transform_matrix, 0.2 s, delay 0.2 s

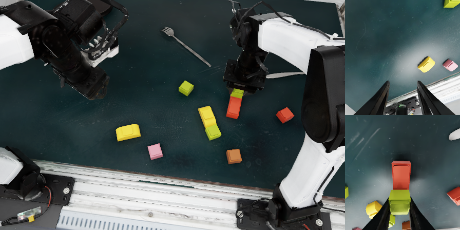R 322 -194 46, 2 0 -100, -15 -99 0, 31. L 230 175 134, 16 -9 -98, -49 -87 0, 54. Camera -106 -56 700, 45 5 -89, 12 -99 1
right matrix: 0.989 -0.150 0.017 0.322 -0.150 -0.989 0.001 -0.194 0.016 -0.003 -1.000 0.046; gripper: 0.031
left matrix: 0.855 -0.493 0.163 0.230 -0.485 -0.870 -0.088 0.175 0.185 -0.004 -0.983 0.134; gripper: 0.054

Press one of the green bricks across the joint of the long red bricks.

right matrix: 0.988 -0.157 0.007 0.319 -0.157 -0.988 -0.003 -0.195 0.007 0.002 -1.000 0.046; gripper: 0.000
left matrix: 0.855 -0.493 0.162 0.230 -0.485 -0.870 -0.087 0.175 0.184 -0.004 -0.983 0.134
